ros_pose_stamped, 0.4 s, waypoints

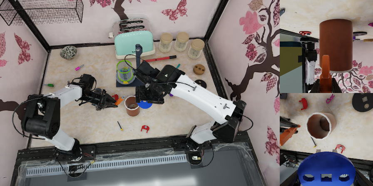R 176 -71 231, 10 28 -96, -4 -96 -28, 77. L 219 82 112, -22 -88 -42, 97 -24 0, 14. Camera -133 -28 915, 45 -3 -89, -8 -100 -1
right_pose: {position: {x: 0.1756, y: -0.0706, z: 0.2308}, orientation: {x: -0.989, y: 0.025, z: -0.045, w: 0.142}}
right_gripper: {position: 0.0771}
left_pose: {position: {x: 0.2193, y: 0.0816, z: 0.1121}, orientation: {x: 0.662, y: 0.520, z: -0.425, w: 0.333}}
left_gripper: {position: 0.0140}

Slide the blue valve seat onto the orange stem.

right_pose: {position: {x: 0.1991, y: -0.0026, z: 0.2746}, orientation: {x: -0.972, y: 0.106, z: -0.037, w: 0.208}}
right_gripper: {position: 0.0362}
left_pose: {position: {x: 0.2193, y: 0.0816, z: 0.1122}, orientation: {x: 0.662, y: 0.519, z: -0.425, w: 0.334}}
left_gripper: {position: 0.0000}
